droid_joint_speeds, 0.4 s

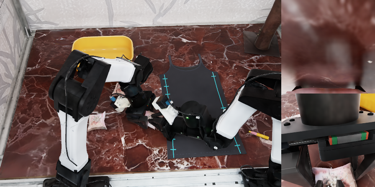R joints 60 109 27 58 4 2, 219 55 38, 51 76 -40, 83 -56 0, 19. L joints -33 106 62 -42 22 -101, 240 74 15, -15 -34 -93, 92 -40 -1, 63. Camera -315 130 883, 61 -3 -79, -5 -100 0

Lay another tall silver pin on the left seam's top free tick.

[0.00, 0.01, 0.00, 0.00, 0.00, 0.00, 0.80, 0.00, 0.00, 0.00, 0.00, 0.00, 0.00, 0.55]
